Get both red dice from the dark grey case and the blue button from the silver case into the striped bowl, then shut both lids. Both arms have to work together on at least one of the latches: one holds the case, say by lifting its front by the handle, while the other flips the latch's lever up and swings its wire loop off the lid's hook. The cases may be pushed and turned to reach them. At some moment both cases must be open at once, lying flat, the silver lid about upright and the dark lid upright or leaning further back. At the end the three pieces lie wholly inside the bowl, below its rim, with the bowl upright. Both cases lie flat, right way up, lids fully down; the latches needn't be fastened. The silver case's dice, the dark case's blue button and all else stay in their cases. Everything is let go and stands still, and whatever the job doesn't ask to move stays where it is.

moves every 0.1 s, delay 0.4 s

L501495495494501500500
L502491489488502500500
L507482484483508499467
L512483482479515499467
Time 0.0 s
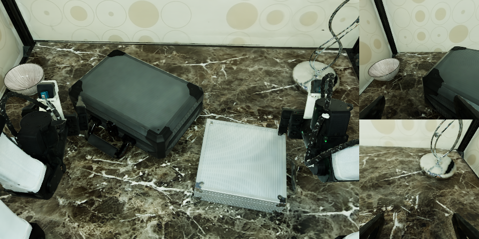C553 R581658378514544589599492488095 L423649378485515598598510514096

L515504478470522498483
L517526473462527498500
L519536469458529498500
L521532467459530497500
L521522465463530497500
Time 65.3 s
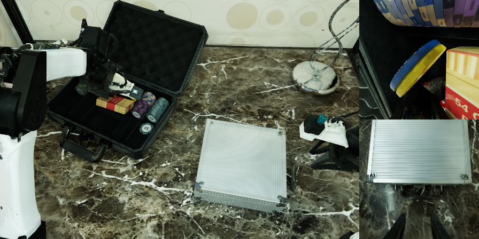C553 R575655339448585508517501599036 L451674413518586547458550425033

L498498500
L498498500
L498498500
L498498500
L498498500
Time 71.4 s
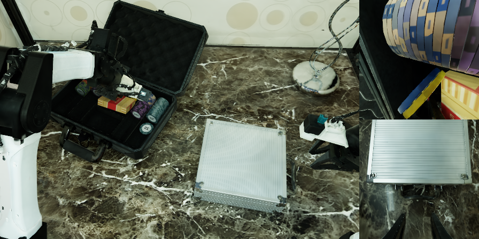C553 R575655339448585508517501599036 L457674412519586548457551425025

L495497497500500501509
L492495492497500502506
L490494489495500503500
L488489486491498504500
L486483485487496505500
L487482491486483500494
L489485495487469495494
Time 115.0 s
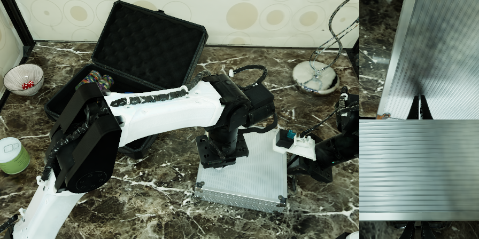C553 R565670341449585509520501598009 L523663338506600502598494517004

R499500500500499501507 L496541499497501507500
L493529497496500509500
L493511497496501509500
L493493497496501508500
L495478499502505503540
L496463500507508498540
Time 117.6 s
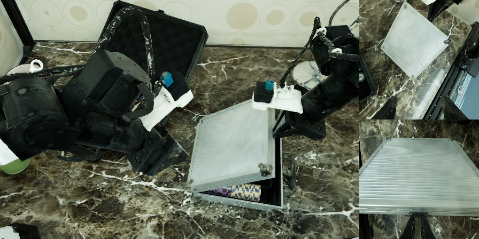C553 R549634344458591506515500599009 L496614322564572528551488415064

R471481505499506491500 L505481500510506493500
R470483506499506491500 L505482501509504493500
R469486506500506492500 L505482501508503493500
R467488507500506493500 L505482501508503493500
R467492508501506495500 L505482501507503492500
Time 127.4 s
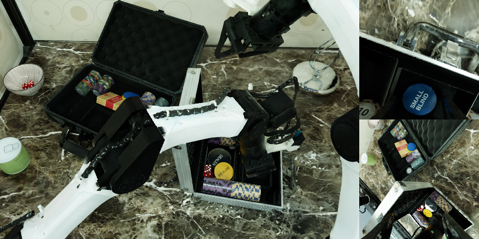C553 R525610378447583516578540548069 L548675346529596506517501402064

L495507500
L494507500
L494506500499499503500
L495505500
L495504501
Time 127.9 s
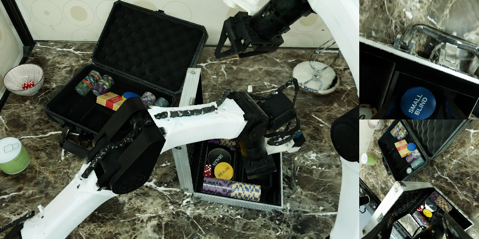C553 R525610378447583516578540548069 L549676346530595505517500401064

L495504501
L495504501
L495504501
L495504501499499502460
L495504501499499502460
L496503500499500502460
L497503499499500502460
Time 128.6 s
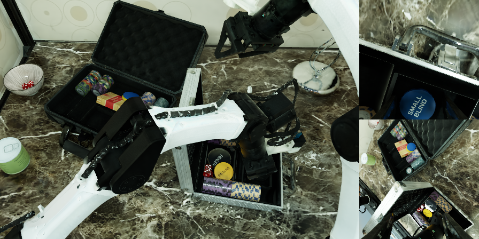C553 R525610378447583516578540548069 L550677345531595505516500401064

L497503499499500502460
L497503499
L497503499
L497503499
L497503499
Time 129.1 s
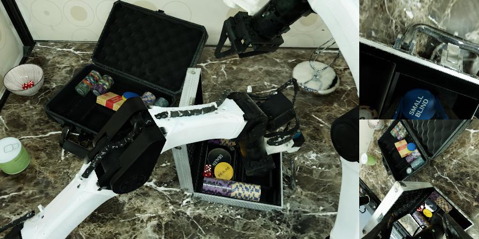C553 R525610378447583516578540548069 L549677346530595505517500401047

L497503499
L497503499
L497503499
L497503499
L496497498
L495492496498500503490
L497483496498500503490
L498474495498500503490
L500457497500498499490
L504440498502497495490
L504422495505495488490
L503404492508494481490
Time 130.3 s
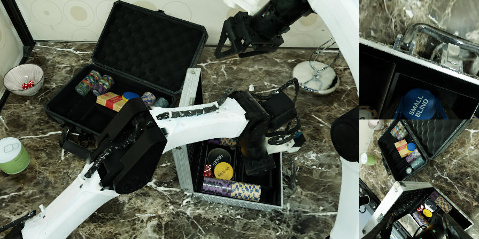C553 R525610378447583516578540548069 L549677346528596504517499401047

L500388484510493475490
L505372480513492468490
L505370479515491465490
L502378477515491465490
L488394479514490468490
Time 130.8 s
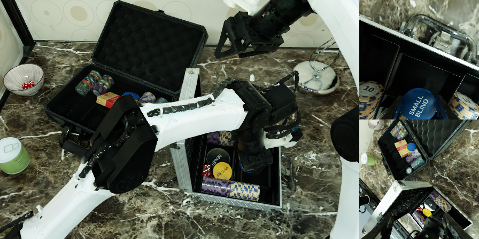C553 R525610378447583516578540548069 L543667343523597504523498403047

L474405482514489471490
L460413486514488473490
L453415488514487473490
L449420492514486473490
L446425496513485474490
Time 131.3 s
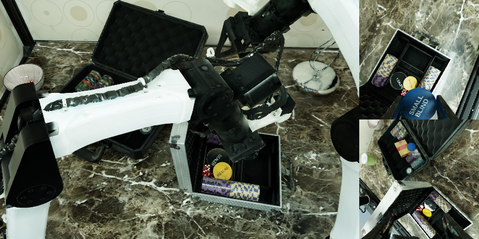C553 R525610378447583516578540548069 L532636335542589517535502406047

L445435503512484477490
L443446507510484480490
L439450516510481482490
L435459520509480484490
L440474526506481487490
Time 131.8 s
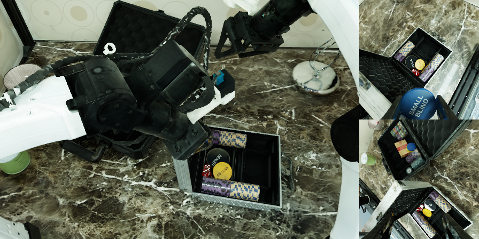C553 R525610378447583516578540548069 L507619330550580533551503414047

L444484530505482489490
L447489534504483491490
L449489535506485491490
L450487538508486492490
L451488540509487494490
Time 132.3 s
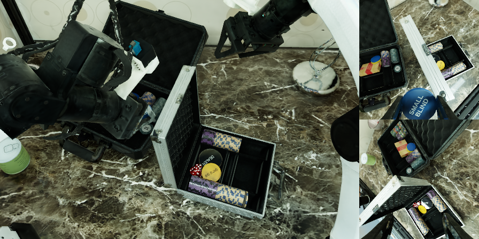C553 R525610378447583516578540548069 L479613341542575551576501436047

R495500497496505501500 L452488544510487495490
R491500494491510502500 L451488548511487497490
R485500489485517503500 L450487551512486498490
R480500486481522504500 L449485554514486500490
R475503482477525504500 L448480557515486501490
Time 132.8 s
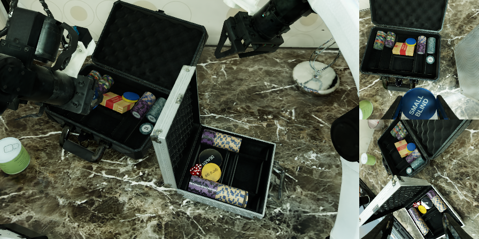C553 R525610378447583516578540548069 L450621357522581555594497467047

R475505482475527505500 L446474560517485502490
R478505484476527504500 L445473561516485504490
R481505486477526504500 L445476560515485504490
R484505488481521503500 L448481557512486504490
R487505490485517502500 L451484555511487503490
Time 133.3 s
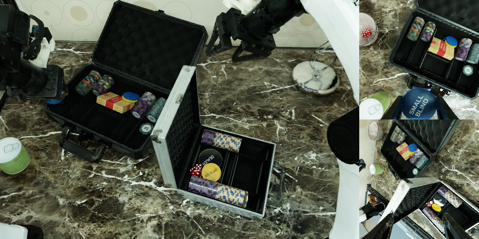C553 R520609375446583514583550524069 L425633372505587549600497496047

R491505493489511501500 L456488552509489502490
R494505495493506501500 L460491549507491501490
R495505496495503500500 L464494546504493500490
R495505496497501500500 L466497543502494500490
R496505496 L471496539503495500490
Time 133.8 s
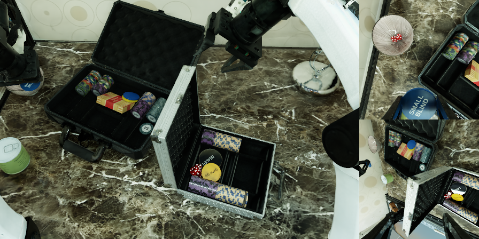C553 R514609371445583511583556490069 L403641388492590542598500518047

R496505496 L474495536503496500490
R496504497 L480487532506497501490
R497502498 L484481533508498502490
R498501499 L492475526510500503490
L498471522511501503490
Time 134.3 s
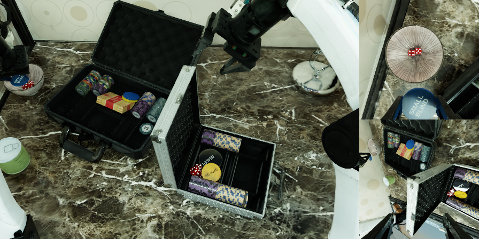C553 R514610370445583510582555484069 L387653402489595531596501530047

L501470518511501503490
L501469519512501503490
L500469520513501503490
L500468521513501503490
L500469521513501503490
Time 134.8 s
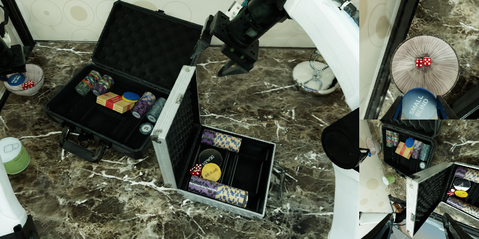C553 R513611370446583509582555484069 L382657406490596526595502533047

L501472518511501503490
L501479512508501502490
L502484506505501501490
L502487503504501501490
L503492502
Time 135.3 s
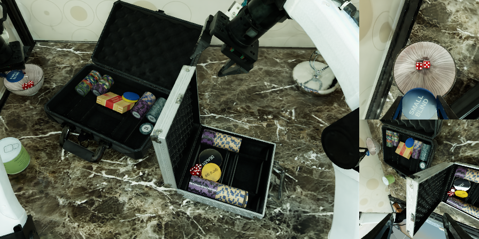C553 R513611370446583509582555484069 L381654408488595530594501533047

L502498500
L502504498
L501508497
L501508497
L501508497
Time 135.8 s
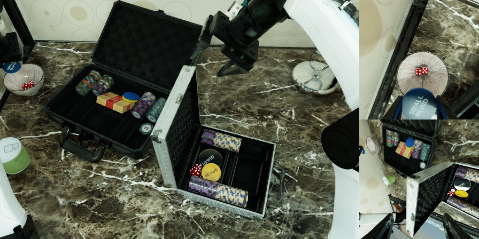C553 R513611370445583509582555484069 L381648411486592537594501533047

L501507497
L500506498
L500504499
L500503499
L500503499
L500503499
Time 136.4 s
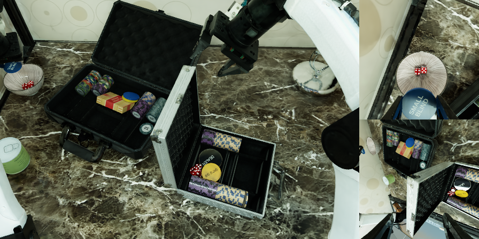C553 R513610370445583509582555484069 L382649411487592537594501533047

L500503499
L500503499
R494501502500504498500 L497512507
R487502504501508497500 L495521516501500500490
R482503505501511496500 L493530521
R481503508501513496500 L493535524
R488503511501512497500 L494525520
R494503513501509498500 L495518517503501501490
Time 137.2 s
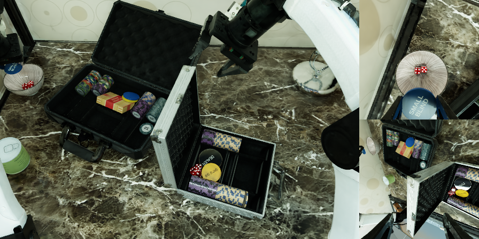C553 R512611369446583509582555483069 L382650411487592536594501533047

R499506513500506498500 L496513516504501502490
R499507511500504498500 L497513515504501502490
R499507511500504498500 L498518510
R500509511499503498500 L500523504
R500509511500503497500 L501525501
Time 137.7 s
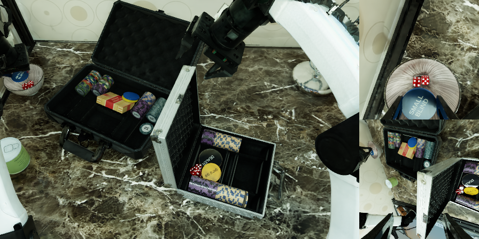C553 R506609367447584513581554477069 L380661415487593534595501533047

R499509511500503497500 L501523501498500499490
R500509509499502497500 L500518503
R501507505 L500517503
R502504502 L500517502
R503501499 L501517501
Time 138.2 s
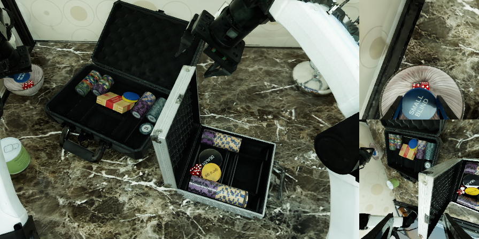C553 R506609368448584514580554476069 L380664416487592537595501532047

R502499498 L500513502
R501499498 L500511502
L500510502
L500511502
L501510501
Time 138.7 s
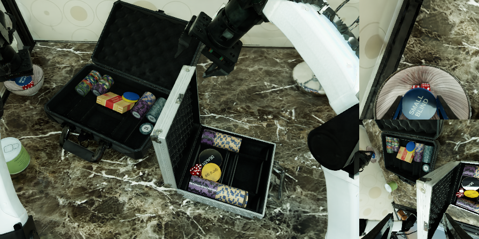C553 R505611370450585514581552475069 L380667416487592537595501532047

L501508501
L501503500
hold
L500498501
hold
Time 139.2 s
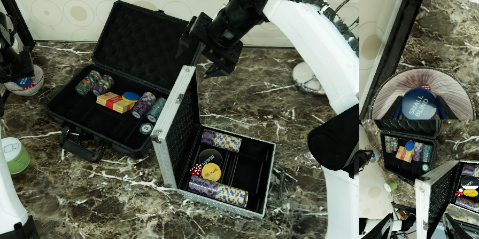C553 R506611370450586514582552474069 L380669417487592536595500532047

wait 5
R496504503502500501500 L500499500499500500514
R491508506503500502500 L500499500499500500512
R488516507503501502500 L500498500499500500511
R485518507503501502500
R484515505503500502500 L501490496498500500500
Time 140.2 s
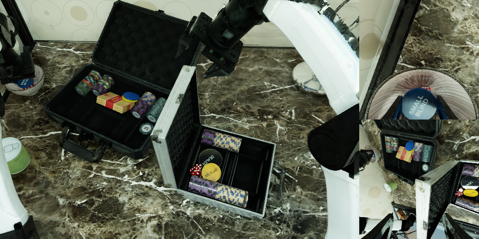C553 R505611370450585514582552474069 L380670417487592536595500532047

R484511504504500503500 L502482492496500499500
R488508503503500503500 L503466491496500499500
R492509501 L502454491496500499500
R504500498503501503500 L502448491
R516496494503500503500 L503449490497500499500
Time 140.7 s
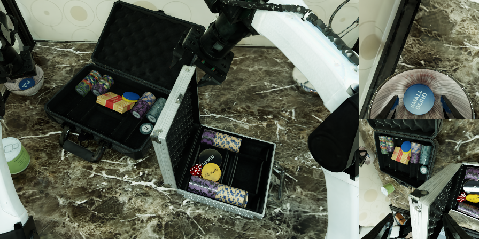C553 R502620372451586513582551474069 L380668417488593535595500532058

R531492490503500504500 L508462477498500500500
R541490490505500506500 L512474464498500500500
R546495491505499507500 L518479448497500499500
R546501490505498507500 L518462449
R543509491505497508500 L515451456507500503500
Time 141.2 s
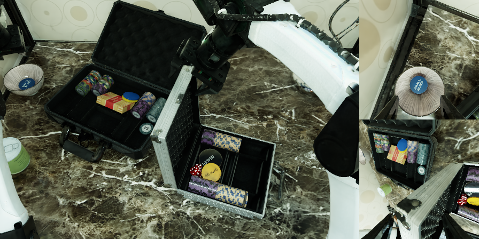C553 R503626370451586512582550473069 L380646418486591539595500532058

R541514490505496510500 L514453461507500503500
R538519490506496511500 L510466471506500503500
R535520490507496512500 L508480475503500502500
R530522491508495513500 L504490485
R527523493509495514500 L502492492
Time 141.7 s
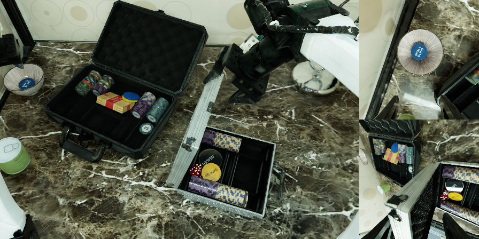C553 R522626365446583516578556472069 L387640398489594532595500532058

R524527495509494514500 L501491496
R522530495510494514500 L500490496503500501500
R517528496511494513500 L500490497503500501500
R514527497511495512500 L500490497503500501500
R508522499511495511500 L500490497503500502500
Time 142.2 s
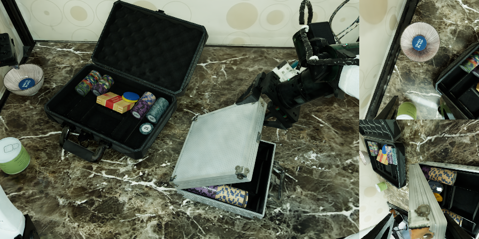C553 R540639359438576518571564471069 L389636391488594533595500532058

R506521499509495510500 L500492498
R503521499507495509500 L499496499
R502521499506496509500
R499517498504497508500 L499503500
R498513497503497507500 L500503500
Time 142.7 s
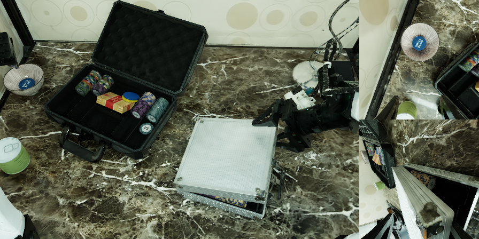C553 R549653356431569522565572475069 L389634391488593535595500532058

R500506495502497506500 L500502500
R502503493501497506500
R506501491501498506500
R508501489499498505500
R509501487498498505500
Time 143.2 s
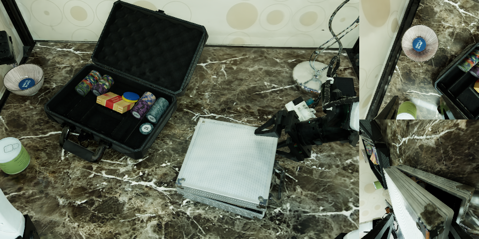C553 R551661356428566523562575478069 L389633391487592537595500532058

R509501486497497505500
R508500486497497505500
R508498487497497505500
R506477499497497505500
R505458510497498505500
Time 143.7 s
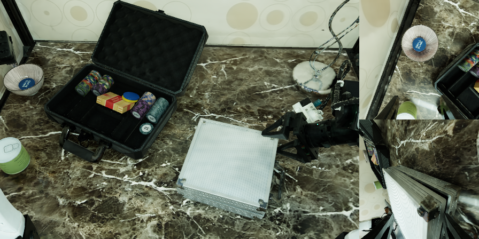C553 R556662355428565524561576480069 L389633391487592537595500532058

R499448528507498504524
R493451536514499503524
R475468538524501502513
R459477543534503502500
R448481546540504502500
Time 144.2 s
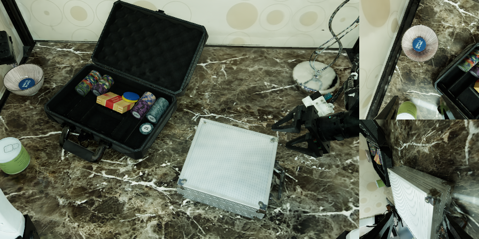C553 R561654358428565525562576481075 L389633391487592537595500532058

R450480552543506502500
R455480560540507506500
R457482563537505509500
R461492567528502512500
R463497566521499514500
